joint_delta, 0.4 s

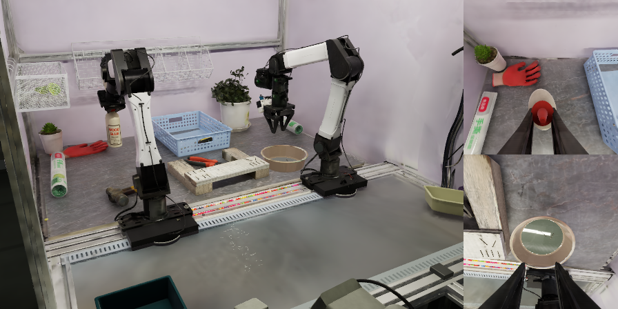R joints 19 80 64 -74 1 8, 215 -231 138, 0 0 -100, 17 -99 0, 45. L joints -1 111 96 -29 -2 -2, 538 306 196, 70 3 -71, 4 -100 0, 26. Camera -931 530 587, 83 -41 -38, -44 -90 0

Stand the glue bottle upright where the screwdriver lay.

L500506502502501501474
